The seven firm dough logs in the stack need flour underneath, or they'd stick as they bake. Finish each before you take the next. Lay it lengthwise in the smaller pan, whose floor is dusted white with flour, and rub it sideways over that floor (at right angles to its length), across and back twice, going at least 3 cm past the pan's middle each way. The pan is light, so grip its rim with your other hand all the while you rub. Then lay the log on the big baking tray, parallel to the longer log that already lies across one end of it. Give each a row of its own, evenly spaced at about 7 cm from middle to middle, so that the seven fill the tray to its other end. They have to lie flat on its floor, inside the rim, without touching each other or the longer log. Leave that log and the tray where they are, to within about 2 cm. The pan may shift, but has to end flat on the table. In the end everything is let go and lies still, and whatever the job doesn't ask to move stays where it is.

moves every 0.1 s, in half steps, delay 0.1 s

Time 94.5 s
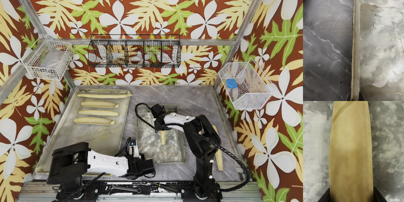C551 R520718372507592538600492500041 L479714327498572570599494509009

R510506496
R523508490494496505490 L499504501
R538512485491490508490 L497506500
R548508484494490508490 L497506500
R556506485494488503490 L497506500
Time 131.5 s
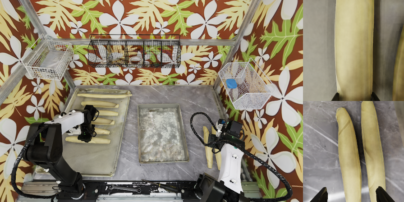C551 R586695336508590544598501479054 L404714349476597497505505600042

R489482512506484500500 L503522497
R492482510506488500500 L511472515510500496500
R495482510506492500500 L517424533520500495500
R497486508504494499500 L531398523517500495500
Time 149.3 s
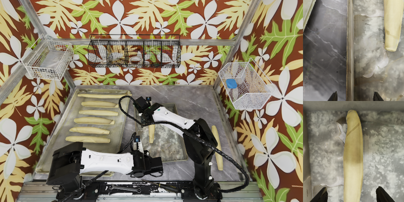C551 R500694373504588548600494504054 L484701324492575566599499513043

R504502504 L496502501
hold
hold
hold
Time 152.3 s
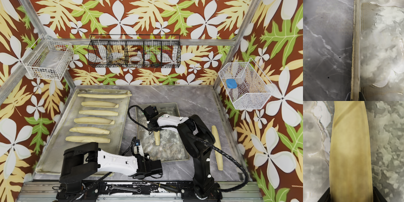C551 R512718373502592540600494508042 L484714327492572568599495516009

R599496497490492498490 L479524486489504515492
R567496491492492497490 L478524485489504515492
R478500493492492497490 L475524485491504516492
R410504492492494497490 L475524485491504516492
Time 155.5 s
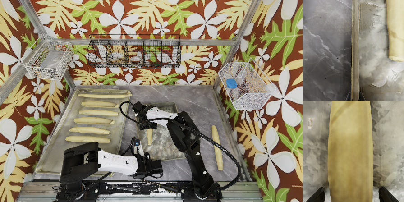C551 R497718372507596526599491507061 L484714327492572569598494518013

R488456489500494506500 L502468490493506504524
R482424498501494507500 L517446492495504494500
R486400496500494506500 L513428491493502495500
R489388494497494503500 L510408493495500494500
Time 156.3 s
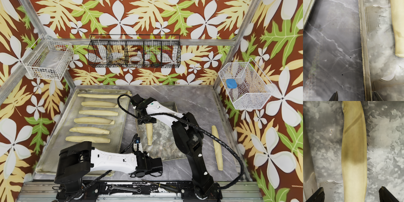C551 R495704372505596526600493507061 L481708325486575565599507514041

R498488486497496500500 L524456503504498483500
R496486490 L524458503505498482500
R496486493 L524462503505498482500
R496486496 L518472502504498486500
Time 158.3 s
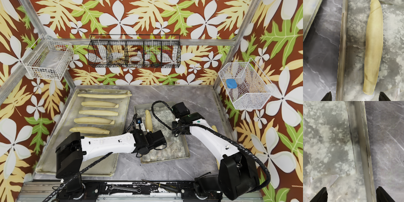C551 R544693351504594535600498496055 L489692346492577563598493521056

R641510459511498501500 L540506625470516505500
R638512456510496502500 L530512596471516507500
R637512455510494502500 L520522568473516508500
R638508462508490503500 L509532525477514510500
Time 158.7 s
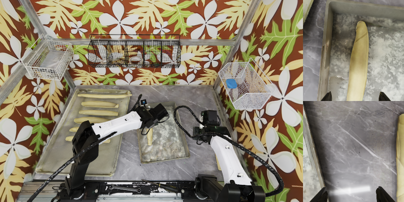C551 R571692343507591541599499486055 L494688369493583556598494521056

R636506469508488503500 L504534502481512509500
R607510476507484505500 L505534490485512508500
R577506484508480503500 L506530495488508505500
R537502499510478502500 L507528499491508505500
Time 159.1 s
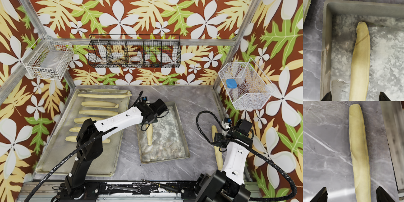C551 R595692335509590543598500480055 L493689371492586551598498519056

R511500509508482503500 L508526500493506504500
R498502513505486503500 L508524500494506503500
R499504511504492504500 L506514500
R501506507503496506500 L504504502
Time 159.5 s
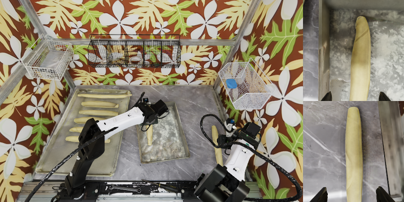C551 R597692335506589546599499488055 L494692370492587548599500516056

R501506507503498506500 L503498503
R503504506 L503498503
R503500506 L503498503
R504498504 L503498503
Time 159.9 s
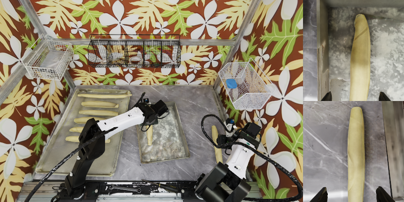C551 R597693336503589546599502489055 L494693370492588548599501515056

R504498502 L503498503
hold
hold
hold
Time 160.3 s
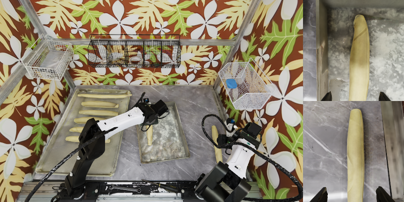C551 R597692336503588547599502489055 L495693370493587548599500515056

hold
L508522506487500498500
L518544508476502494500
L521576505459506494500
L510602496446508497500
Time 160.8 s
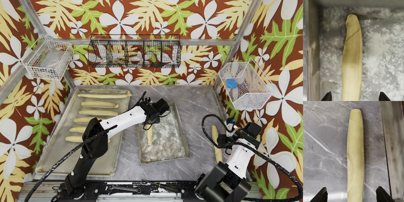C551 R597692336503588547599502489055 L498695372496589545599497514056

L492612483452508503500
L479614465460506509500
L481586461474506507500
L486564470483504505500
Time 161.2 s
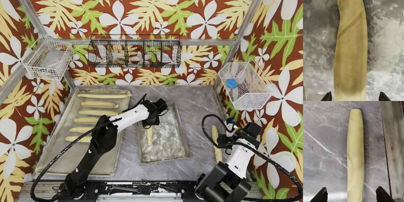C551 R597692336503588547599502489055 L497711373496597526599501514056

L494544481491502502500
L496536490
L493532490496502501460
L492530488494502503460
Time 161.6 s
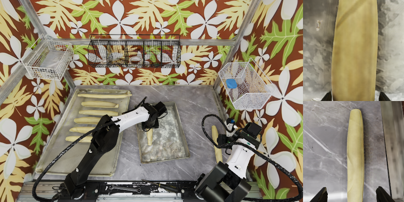C551 R597692336503588547599502489055 L497717371496597523599501513049

L492526488494502503460
L494526487494502503460
L494526487494502503460
L494526487494502503490
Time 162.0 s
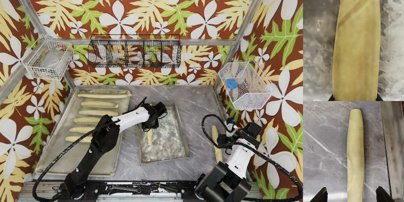C551 R597692336503588547599502489055 L497717372495597523599502513042

L506462497500502494490
L517398507508502488490
L511356503506500489490
L504328502506498489490
L441360470500480497490
L377408435493462507490
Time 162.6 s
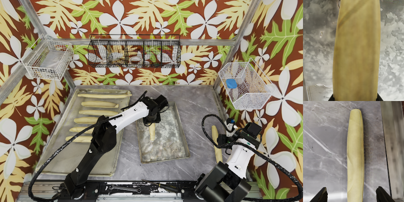C551 R597692336503588547599502489055 L501701374502596527599495513042

L328450410487442509490
L313464421496428504490
L319468437506420497490
L330472446513416494490
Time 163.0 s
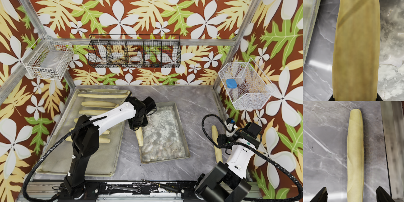C551 R597692336503588547599502489055 L475697360489598516593505537041

L337474450516416494490
L336480449516416497490
L332486444513416499490
L329490439511418501490
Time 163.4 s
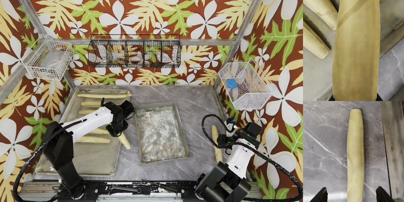C551 R597692336503588547599502489055 L449696350485598512570502571041

L331492434510420502490
L331494432507420505490
L335498433505424506490
L336506432503426506490
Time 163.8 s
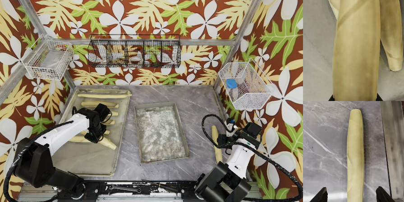C551 R597692336503588547599502489055 L422696341481598507534499594041

L380528447500448508490
L425548465498468507490
L473538484500488506490
L488520495503496503490
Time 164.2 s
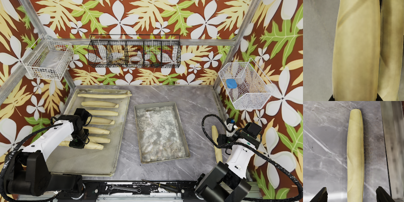C551 R597692336503588547599502489055 L404701334479598501506501600041

L492504497
L492500491
L491500484
L491500481496498504490
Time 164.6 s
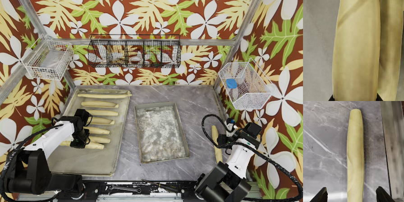C551 R597692336503588547599502489055 L404703336479598503505498600041

L491500484
L494496487
L493496490
L495496491
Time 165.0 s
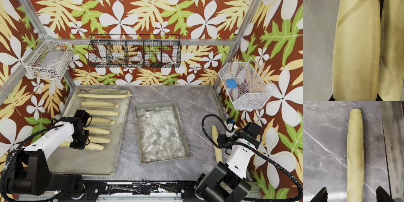C551 R598692336503588547599502489055 L403703335478598502505499600041

L497498494
hold
hold
hold
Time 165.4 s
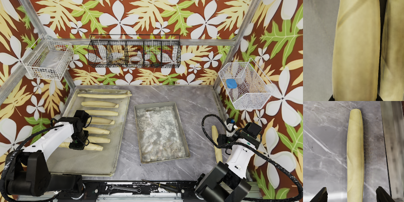C551 R598692336503588547599502489055 L402703334477597501505500600041

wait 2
L500530494497500500490
L501560486493500501490
L502574487494500500490
L503568500
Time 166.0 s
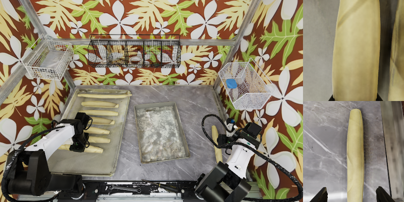C551 R598692336503588547599502489055 L402708330477597497505504600041

L502552517506498500490
L503544521510498499490
L503532519507498499514
L502520514504500499514
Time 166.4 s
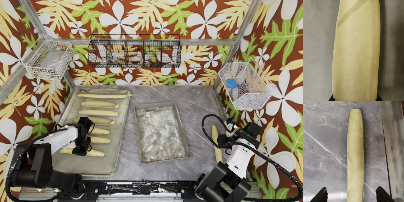C551 R598692336503588547599502489055 L402716330477597496505505600041

L502512514504500499513
L504512507
L511468525510500496500
L519424542519500497500
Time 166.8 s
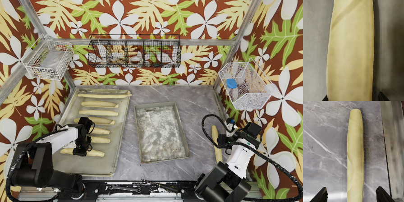C551 R598692336503588547599502489055 L402716331476597498505503600053

L534398534516500497500
L546390518510500496500
L555428486496498498500
L556464460483496499500
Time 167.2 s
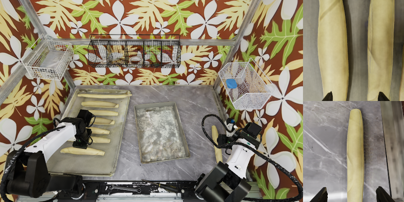C551 R598692336503588547599502489055 L407701338477597509506492600053

L537488461483494499500
L518494473489492499500
L506498486492492500500
L505500493493494498500
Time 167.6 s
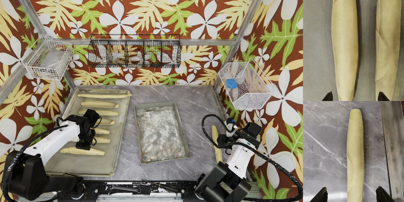C551 R598692336503588547599502489055 L412698333476597504506498600053

L504500496495496497500
L504498499
L507498499
L507500499
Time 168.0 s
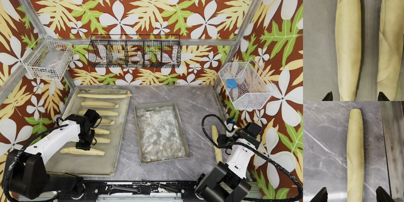C551 R598692336503588547599502489055 L412698333475597502504499600053

L506502497
L503502497
hold
hold
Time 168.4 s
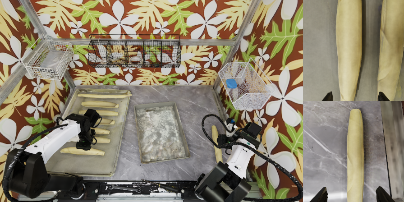C551 R597692336503588547599502489055 L413698333477597501504500600053

hold
hold
hold
R500536506494500503500 L500498500
R498570513488500505500 L500496500503502500500
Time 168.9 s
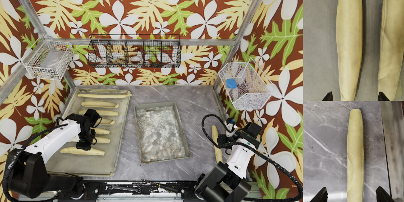C551 R598692336503588547599502489055 L413698333477597501504500600054

R502602523487500506500 L500498500
R505612530487500504500
R510594529
R514576525502502493500
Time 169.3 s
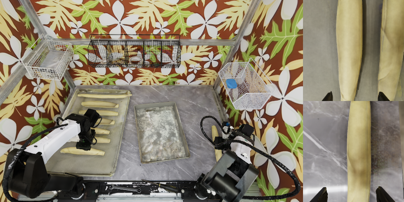C551 R597707338498592538599506490055 L413698333477597501504500600054

R510554518505504493500
R508542515506502495500
R504532513504502496500
R500530508
